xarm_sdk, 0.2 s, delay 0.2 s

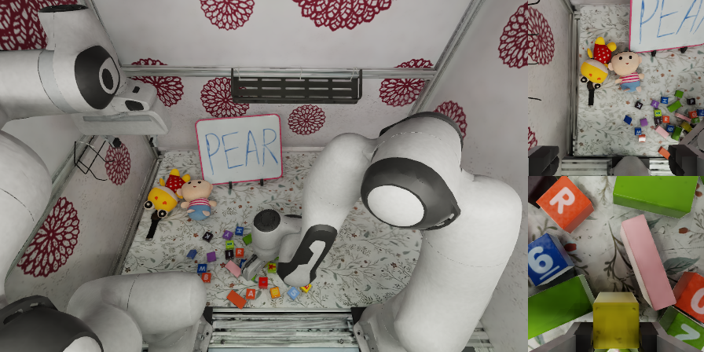R 202 49 31, 0 0 -100, 71 -70 0, 28. L 330 374 466, 0 0 -100, 1 -100 0, 78. Camera -125 62 888, 64 -1 -77, 0 -100 0
right.set_servo_cartesian([201.7, 49.1, 30.6, 179.9, 0.1, 45.4])
right.set_gripper_position(309)
left.set_servo_cartesian([330.4, 374.0, 466.3, 180.0, 0.2, 0.8])
left.set_gripper_position(847)

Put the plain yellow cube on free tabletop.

right.set_servo_cartesian([200.5, 44.1, 53.2, 179.8, 0.8, 45.4])
right.set_gripper_position(196)
left.set_servo_cartesian([330.1, 373.9, 466.2, 180.0, 0.2, 0.8])
left.set_gripper_position(850)
